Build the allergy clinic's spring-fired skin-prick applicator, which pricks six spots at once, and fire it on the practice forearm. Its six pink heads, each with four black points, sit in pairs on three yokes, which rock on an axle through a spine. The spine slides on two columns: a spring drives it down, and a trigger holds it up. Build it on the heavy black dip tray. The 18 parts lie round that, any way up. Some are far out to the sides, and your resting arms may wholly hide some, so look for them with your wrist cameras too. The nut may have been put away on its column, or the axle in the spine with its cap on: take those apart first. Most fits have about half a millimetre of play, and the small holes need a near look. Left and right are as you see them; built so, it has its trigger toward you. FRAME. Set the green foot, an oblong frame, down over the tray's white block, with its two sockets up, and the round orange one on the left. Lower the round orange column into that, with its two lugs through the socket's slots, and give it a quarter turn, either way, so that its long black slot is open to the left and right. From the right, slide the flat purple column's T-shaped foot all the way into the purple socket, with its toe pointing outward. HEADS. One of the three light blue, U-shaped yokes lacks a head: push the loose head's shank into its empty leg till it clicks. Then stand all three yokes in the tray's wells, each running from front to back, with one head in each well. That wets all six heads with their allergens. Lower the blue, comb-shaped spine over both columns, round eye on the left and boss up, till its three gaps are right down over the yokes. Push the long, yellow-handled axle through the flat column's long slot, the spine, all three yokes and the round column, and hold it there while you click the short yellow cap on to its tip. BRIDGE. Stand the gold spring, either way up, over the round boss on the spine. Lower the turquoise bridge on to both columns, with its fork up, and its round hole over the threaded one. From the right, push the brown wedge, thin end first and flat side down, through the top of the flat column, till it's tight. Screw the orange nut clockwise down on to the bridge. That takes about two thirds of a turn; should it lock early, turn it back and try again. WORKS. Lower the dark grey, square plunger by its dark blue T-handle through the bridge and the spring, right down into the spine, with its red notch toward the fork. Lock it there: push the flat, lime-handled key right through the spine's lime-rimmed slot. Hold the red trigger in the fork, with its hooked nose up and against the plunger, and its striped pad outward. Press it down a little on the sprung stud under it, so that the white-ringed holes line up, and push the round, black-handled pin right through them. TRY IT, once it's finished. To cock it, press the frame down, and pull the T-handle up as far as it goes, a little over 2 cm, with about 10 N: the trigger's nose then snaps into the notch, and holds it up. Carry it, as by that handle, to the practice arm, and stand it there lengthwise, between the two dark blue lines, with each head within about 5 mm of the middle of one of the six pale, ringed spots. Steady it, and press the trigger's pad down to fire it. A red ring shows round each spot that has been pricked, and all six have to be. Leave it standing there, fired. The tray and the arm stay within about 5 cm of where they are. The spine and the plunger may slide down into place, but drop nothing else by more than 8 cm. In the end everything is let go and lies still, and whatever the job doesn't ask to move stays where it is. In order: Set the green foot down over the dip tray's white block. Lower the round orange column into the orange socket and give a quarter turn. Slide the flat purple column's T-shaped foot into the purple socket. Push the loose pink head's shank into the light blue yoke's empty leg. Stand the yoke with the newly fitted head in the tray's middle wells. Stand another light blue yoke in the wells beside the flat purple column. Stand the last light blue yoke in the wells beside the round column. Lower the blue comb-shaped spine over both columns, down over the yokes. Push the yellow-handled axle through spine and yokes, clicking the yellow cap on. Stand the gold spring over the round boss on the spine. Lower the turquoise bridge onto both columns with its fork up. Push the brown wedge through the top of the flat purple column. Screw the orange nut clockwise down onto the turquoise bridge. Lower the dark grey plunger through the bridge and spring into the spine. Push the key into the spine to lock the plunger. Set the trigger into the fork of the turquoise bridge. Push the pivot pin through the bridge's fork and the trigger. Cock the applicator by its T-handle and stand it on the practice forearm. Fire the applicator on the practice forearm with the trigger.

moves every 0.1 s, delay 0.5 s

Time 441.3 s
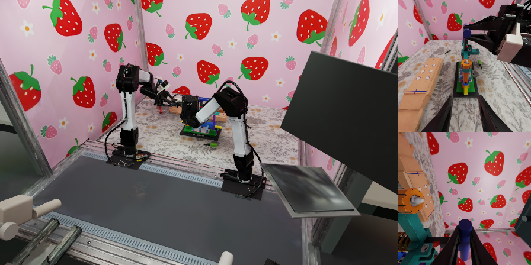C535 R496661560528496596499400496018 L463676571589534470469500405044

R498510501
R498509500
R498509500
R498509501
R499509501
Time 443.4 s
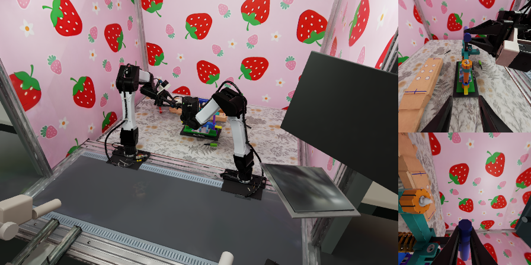C535 R496664560528496596498400497018 L463676571589534470469500405044

R501496499499497500490
R501496499500500500490
R500496500
R499496500
R500496500
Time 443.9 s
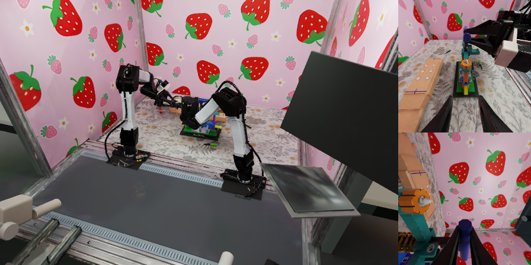C535 R496664560528496596498400497018 L463676571589534470469500405044

R500495500
R500496501
R500496501
R500496501
R499496501
R499496501
R499496500
R500496500
R500496500
R501496500
R500497500
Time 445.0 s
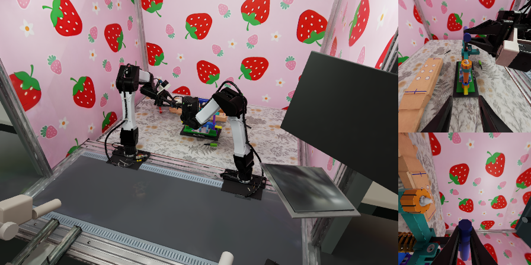C535 R496664561527497596498400497018 L463676571589534470469500405044

R500497500
R500497500
R500497500
R500497500
R500497500
R500497500
R500498500
R500498500
R500498500
R500498500
R500498500
R500498500
R500498500
R502500501499500501490
R503502503498500501490
R503502503
R503503502
R503504501
R503504501
R503504501
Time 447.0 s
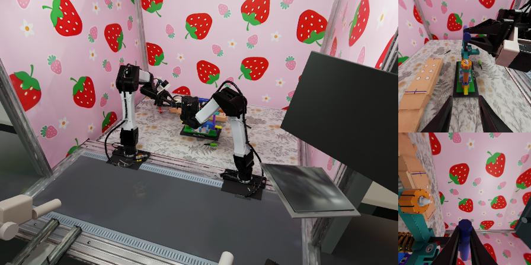C535 R496663561528497596497400498018 L463676571589534470469500405044

R503504501
R503504501
R503504501
R502504500
R502504500
R501504500
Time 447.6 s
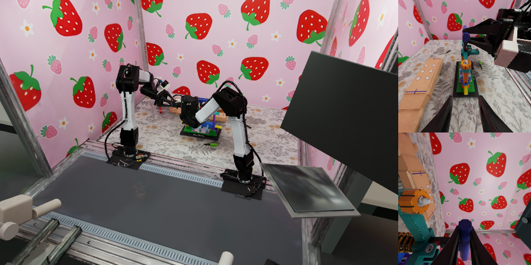C535 R496663561528498596497400498018 L463676571589534470469500405045

R501504500
R501503500
R501504500
R501503500
R501502500
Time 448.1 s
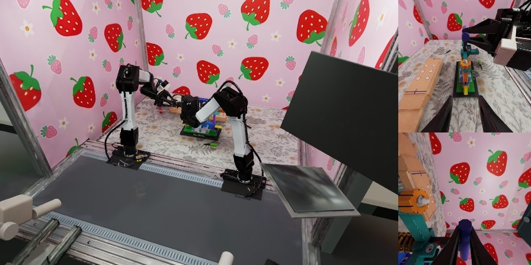C535 R496663561529498596499400498018 L463676571589534470469500405045

R501502500
R501502500
R501502500
R501502500
R500502500
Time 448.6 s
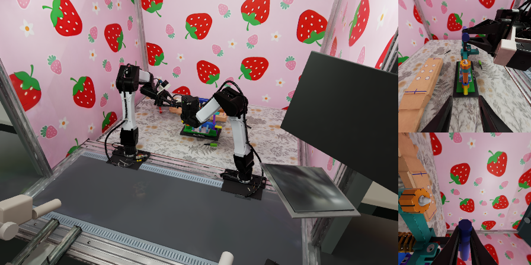C535 R496664561528498596499400499018 L463676571589534470469500405045

R500502500
R500502500
R500502500
R500502500
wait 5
R498497499500500500514
R496492499500500500512
R496492499500500500510
R495491498
R495490498
R495489498
R495488498
R495488498
R496488499502499502500
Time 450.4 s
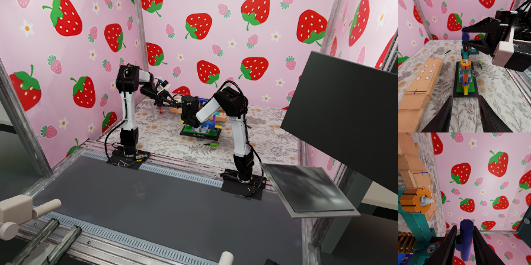C535 R497664561528499596498400500029 L463676571589534470469500405045

R497489499502500502500
R499491499
R499492499
R500494498
R500496498
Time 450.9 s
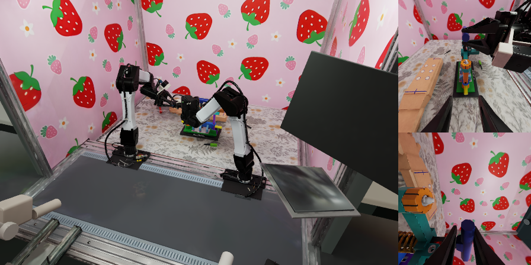C535 R497664562528499596497400500029 L463676571589534470469500405045

R499498499
hold
hold
hold
R500501497500501501500 L501505505502498500500
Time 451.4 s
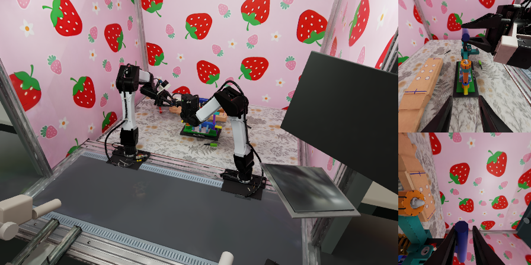C535 R496662562528498596498400499029 L463676571589534470469500405045

R502502493500502501500 L502511511505495500500
R498505485499501499500 L502521508506491500500
R495508479498500498500 L502526505507489500500
R495510477495496493500 L501528500507487499500
R497512478491492489500 L501529500508486498500
R507512483487490486512 L501531496506487497500
R512513487484488484512 L501529495506488497500
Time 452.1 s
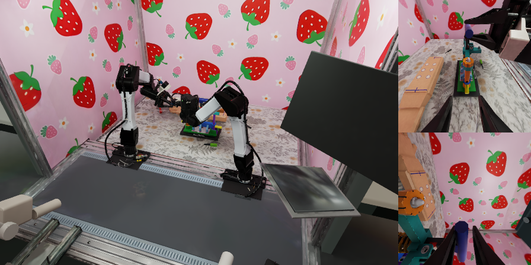C535 R496662561529498596499400499029 L463678571590534473471500404045

R515518488480486484507 L500526492503490497500
R515525487477484484500 L499522489501493498500
R516531485473483485500 L500511497503496498500
R517536484471484487500 L502502504505498499500
R516538483469484490500 L503497508506499499500
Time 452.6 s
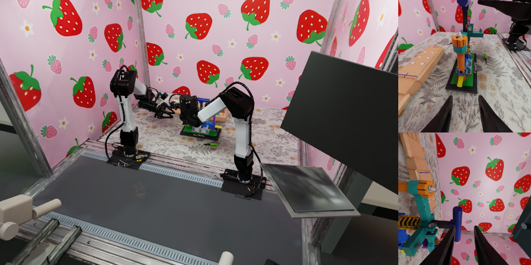C535 R495658551521503598491401505040 L462694562593535487487499401045

R514536482469485493500 L502497506505499499500
R513532482469486497500 L501499504504499499500
R512530481469487500500 L501499503503500500500
R511531481468488503500 L501499502
R510532480468488505500 L501499502
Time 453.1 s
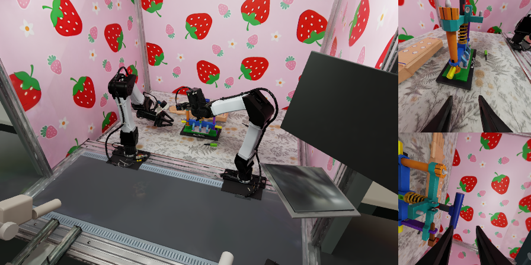C535 R501658545503524597477406525041 L461700558594534492493496400045

R509534479468489507500 L501499503
R508534478469490509500 L500499502
R506534478470491512500
R505532478470492514500
R504531479471493516500
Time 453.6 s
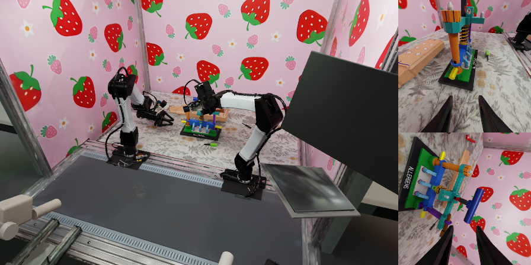C535 R508662541490552585474417549041 L461700559594534493494498400045

R503530480472494517500
R502531480473495518500
R502534480473495519500
R502539480473496520500
R503545479472496520500
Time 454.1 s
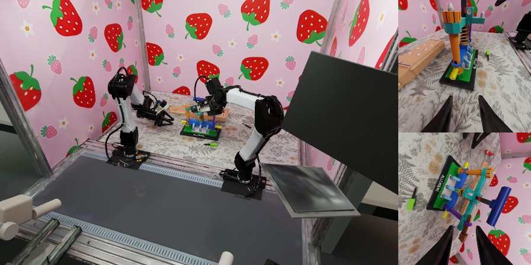C535 R514670536476573564479432570041 L461700559594534494494499400045

R502548478472496521500
R502545479474497522500
R502543479476498523500
R501541481478499524500
R501539483480500525500
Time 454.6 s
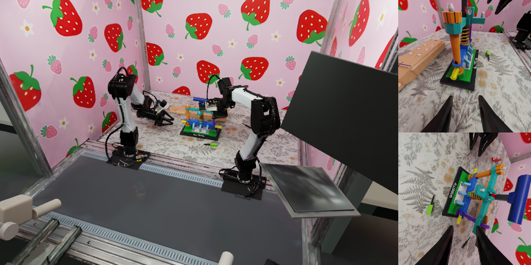C535 R518676534459578547493446584041 L461700559594534494494499400045

R501538484481500525500
R501536484483501525500
R501534485485501524500
R498524485489500519500
R497520486490501517500
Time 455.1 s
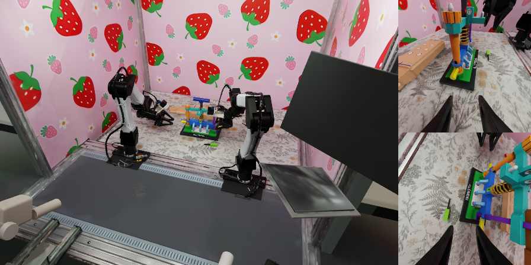C535 R524690530443576530507468594041 L461700559594534494494499400045

R496518486491501516500
R498521485489502516500
R498520485489501514500
R497516485490501512500
R496513484490501510500
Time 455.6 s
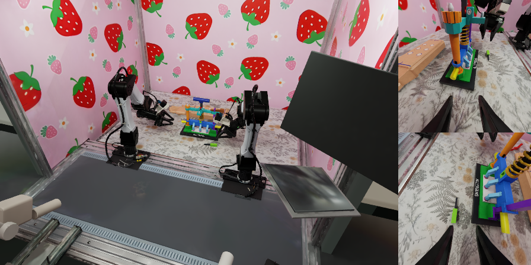C535 R527701528430567524515481597041 L461700559594534494494499400045

R496513482489501510500
R497514481488501510500
R497515481487502510500
R497515480488502509500
R496512481489501509500
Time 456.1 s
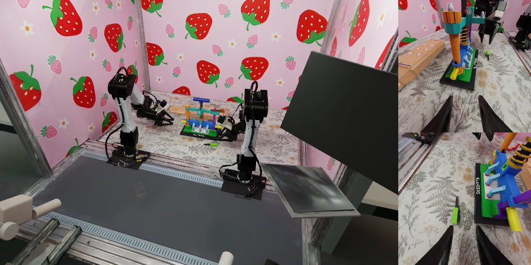C535 R528705528425562524519486597041 L461700559594534494494499400045

R495509483490501508500
R495507484491501508500
R495506484491501508500
R494506484491500508500
R494506484491500508500
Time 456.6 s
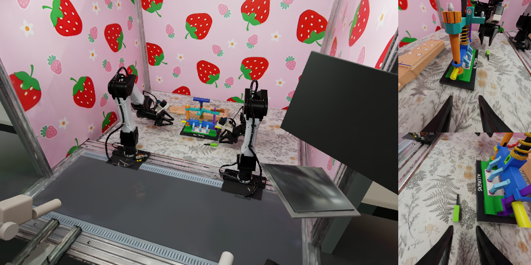C535 R529708527424561523521490597041 L461700559594534494494499400045

R495505485491500507500
R497503489494500505500
R498500494497500503500
R499500497
hold
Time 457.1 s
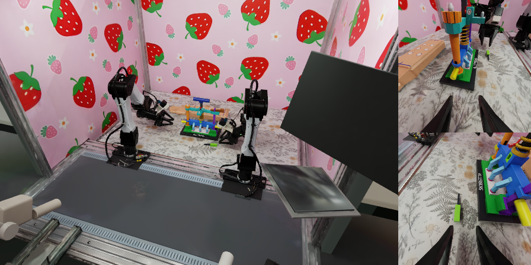C535 R529709526423560522522492597041 L461700559594534494494499400045

hold
hold
hold
R500502506501501499500
R499503511503502499500
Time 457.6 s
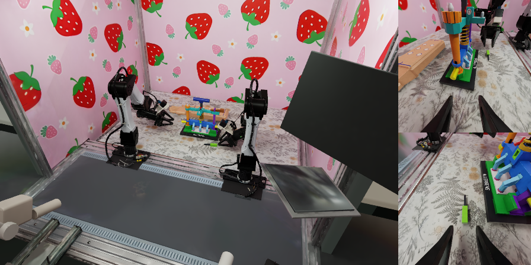C535 R528710523420557519522499598041 L461700559594534494494499400045

R494507513504503499500
R491509513503503499500
R492507511503502499500
R492507510502501499500
R493507508
R492508505
R493507504
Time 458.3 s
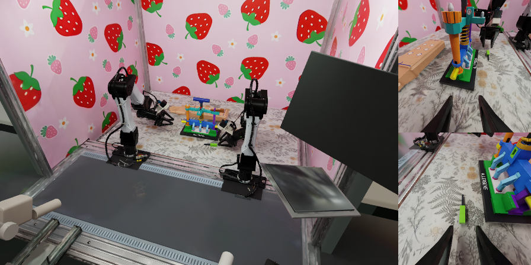C535 R527712525420556521524498597041 L461700559594534494494499400045

R495506504501500498500
R495506503500500498500
R495507502
R495506501499499498500
R497505502
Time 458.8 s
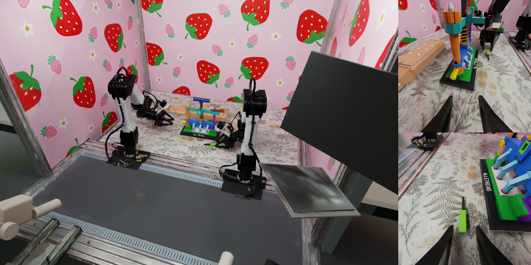C535 R524715525419556520524499597041 L461700559594534494494499400045

R499503504
R500501506502501497500
R500501506502501497500
R500501506502501497500
R500501505502500497500
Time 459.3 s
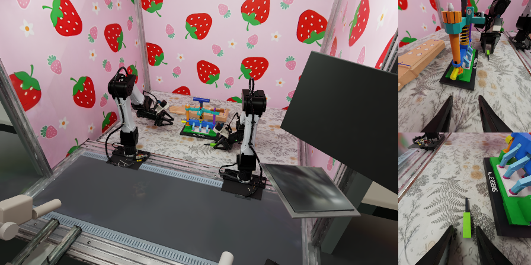C535 R522717524419556518522501598041 L461700559594534494494499400045

R501501504
R502501504
R502500503
R502500503
R502500502
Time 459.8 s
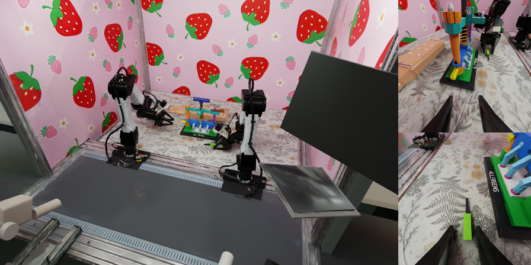C535 R522717524419556518522501598041 L461700559594534494494499400045

hold
hold
R501500500500501500460
R500500500500500500460
R500500500500500500481
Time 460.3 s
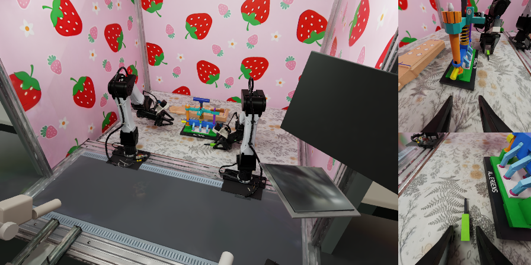C535 R522717525420557519522499598041 L461700559594534494494499400045

R500500499500500500489
R500500499500500501489
R500500499500500500489
hold
hold
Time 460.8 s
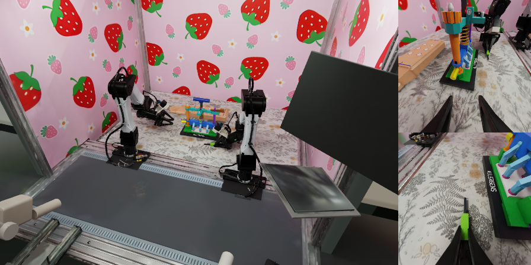C535 R522717525420557519522499597011 L461700559594534494494499400045

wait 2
R500498496498500500490
R500495493495500500490
R500487492494500500490
R500478493494501500490
R501475495492503497490
R503476495490505495490
R503482490485508492490
R502488486481510489490
R501489485480512487490
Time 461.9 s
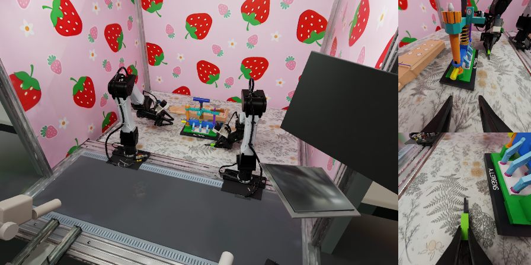C535 R523715523422560517523502597011 L461700559594534494494499400045

R502489487480515485490
R503488490482517484490
R503489491484519483490
R502489493487521483490
R501489495489523483490
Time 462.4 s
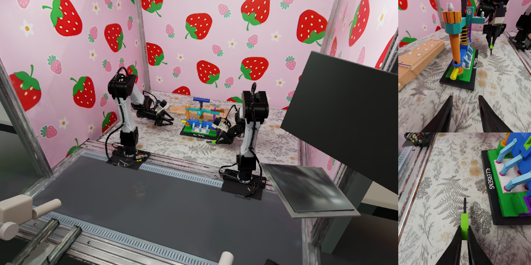C535 R524708521432572515532510594011 L461700559594534494494499400045

R501488498492525483490
R500487501495526483490
R499486504498527484490
R498486506501528485490
R497486508504529486490
